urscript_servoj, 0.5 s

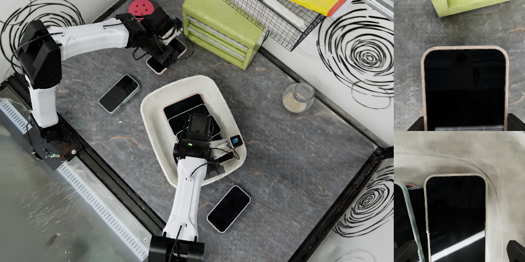R joints 35 100 70 -51 18 60, 311 -150 75, 29 -17 -94, -46 -89 1, 93. L joints -10 120 91 -41 -3 -11, 477 225 57, 36 -1 -93, 0 -100 1, 75. Camera 187 -200 902, 18 17 -97, 68 -73 0
servoj([0.6071, 1.7432, 1.2169, -0.8900, 0.3118, 1.0541]) # right
rq_move(2) # right
servoj([-0.1744, 2.0896, 1.5908, -0.7120, -0.0574, -0.1861]) # left
rq_move(51) # left

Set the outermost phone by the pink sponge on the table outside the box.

servoj([0.5937, 1.7775, 1.1296, -0.7502, 0.2943, 1.0155]) # right
rq_move(0) # right
servoj([-0.1734, 2.1558, 1.5446, -0.6383, -0.0579, -0.1945]) # left
rq_move(87) # left
